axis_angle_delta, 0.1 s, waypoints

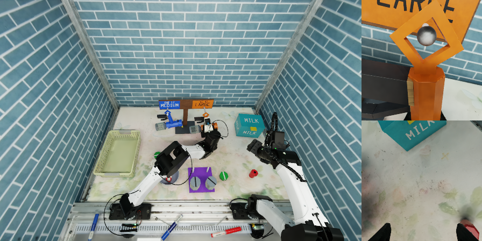R 256 -340 183, 57 -8 -81, -53 -80 -29, 72. L 480 -116 133, 100 3 -5, 4 -98 22, 23. Camera -128 61 883, 64 -1 -77, 0 -100 1

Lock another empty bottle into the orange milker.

right position: 0.0 0.0 0.0; rotation: 0.29 -0.02 0.96 0.7; gripper: 7.2
left position: 0.5 0.0 0.0; rotation: -0.73 -0.57 0.37 0.9; gripper: 0.0
